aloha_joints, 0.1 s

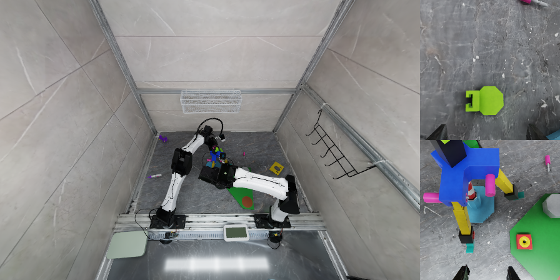R joints 71 101 95 -73 40 75, 217 2 231, 65 -6 -76, -13 -99 -3, 36. L joints -23 144 128 -50 30 47, 500 -5 79, 13 -61 -78, -97 -23 2, 69. Camera -122 65 910, 65 -1 -76, -1 -100 0
[-0.405, 2.515, 2.241, -0.869, 0.532, 0.815, 0.72, 1.247, 1.762, 1.667, -1.280, 0.692, 1.317, 0.38]

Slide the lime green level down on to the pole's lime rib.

[-0.415, 2.519, 2.228, -0.836, 0.503, 0.803, 0.72, 1.247, 1.762, 1.667, -1.280, 0.692, 1.317, 0.38]
